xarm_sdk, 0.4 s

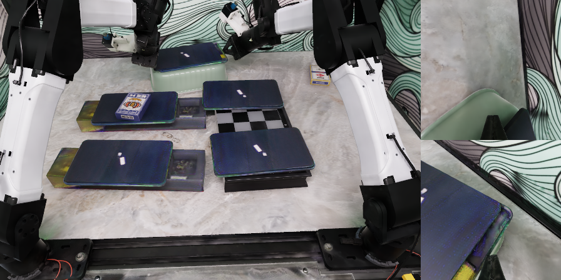R 614 -80 81, 56 60 -56, 73 -69 -1, 0. L 576 165 79, 62 20 -76, 78 -17 60, 0. Camera -218 -13 508, 71 -1 -70, -3 -100 -2
right.set_servo_cartesian([613.7, -80.1, 80.7, -179.2, -55.7, 46.0])
right.set_gripper_position(0)
left.set_servo_cartesian([576.3, 164.5, 78.9, 141.7, -15.2, 89.4])
left.set_gripper_position(0)

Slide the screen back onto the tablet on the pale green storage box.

right.set_servo_cartesian([610.0, -72.4, 78.0, -178.7, -55.1, 46.5])
left.set_servo_cartesian([578.3, 154.9, 78.4, 141.9, -14.2, 88.3])
